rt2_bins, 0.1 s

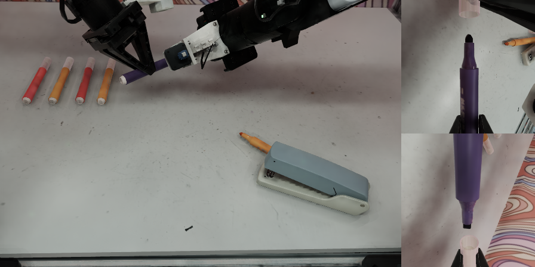R 375 -14 97, 60 49 -64, 49 41 77, 14. L 309 77 99, -15 -55 -82, -66 -56 50, 14. Camera -142 9 411, 70 -4 -71, -2 -100 3

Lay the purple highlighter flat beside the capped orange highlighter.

0 127 129 128 129 127 129 255 128 128 128 128 128 128 255
